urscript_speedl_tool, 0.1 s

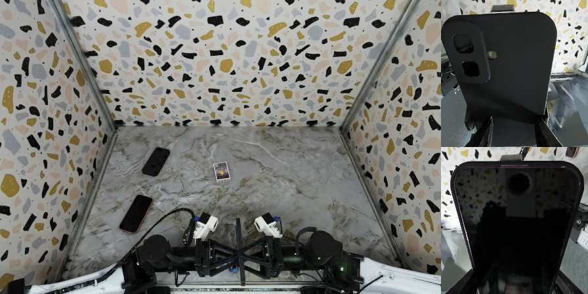R 65 640 188, -100 3 0, 3 100 -2, 74. L 41 635 189, 100 -7 1, -7 -100 -1, 42. Camera 889, 1 76 65, 100 -1 0

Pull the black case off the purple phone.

speedl(in_tool([0.005, 0.017, 0.007, 0.00, 0.00, 0.00]), a=5) # right
rq_move(78) # right
speedl(in_tool([-0.005, 0.007, -0.003, 0.00, 0.00, 0.00]), a=5) # left
rq_move(140) # left
